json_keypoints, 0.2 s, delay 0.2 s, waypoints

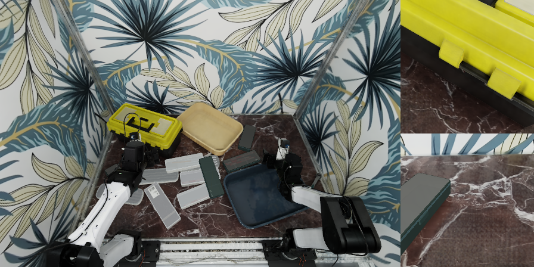R 386 -309 125, 95 -4 -32, -4 -100 0, 95. L 341 288 180, 80 9 -60, 16 -98 7, 95. Camera -112 54 883, 63 -1 -78, -1 -100 1
{"right": {"points": [272.6, -304.2, 163.0, 388.8, -251.4, 125.2, 383.8, -366.5, 124.6]}, "left": {"points": [245.0, 277.1, 251.5, 350.1, 231.2, 183.9, 331.4, 344.6, 176.0]}}

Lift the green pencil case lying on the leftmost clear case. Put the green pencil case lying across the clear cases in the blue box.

{"right": {"points": [271.1, -283.6, 161.9, 379.1, -231.3, 104.5, 373.9, -346.4, 105.3]}, "left": {"points": [237.2, 288.0, 250.3, 339.7, 266.4, 170.0, 302.4, 369.8, 169.9]}}
